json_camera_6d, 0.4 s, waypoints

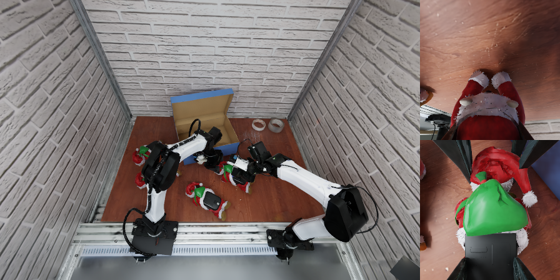R 146 163 845, -48 33 81, 37 -76 53, 46. L 48 146 891, 41 67 62, 35 -74 58, 48. Camera 886, 4 -61 -79
{"right": {"position": [0.146, 0.163, 0.845], "rotation": [-0.793, -0.559, -0.243, 0.373, -0.760, 0.533], "gripper": 0.046}, "left": {"position": [0.048, 0.146, 0.891], "rotation": [-0.846, 0.019, 0.532, 0.345, -0.741, 0.575], "gripper": 0.048}}

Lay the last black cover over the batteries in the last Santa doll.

{"right": {"position": [0.147, 0.168, 0.852], "rotation": [-0.803, -0.552, -0.224, 0.378, -0.762, 0.526], "gripper": 0.042}, "left": {"position": [0.048, 0.146, 0.891], "rotation": [-0.845, 0.020, 0.534, 0.346, -0.741, 0.575], "gripper": 0.043}}
